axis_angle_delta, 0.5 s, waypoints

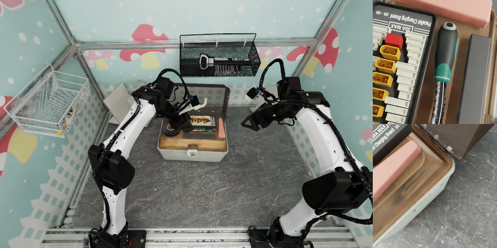R 400 -225 267, 40 47 -79, 68 -73 -9, 78. L 402 28 245, 9 -69 -72, -99 -16 4, 50. Camera -55 44 795, 63 0 -77, -1 -100 0

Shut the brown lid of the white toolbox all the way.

right position: 4.9 3.4 1.3; rotation: 0.92 -0.34 -0.21 18.4; gripper: 9.0
left position: 3.8 5.7 3.3; rotation: -0.70 0.11 0.71 18.4; gripper: 7.1
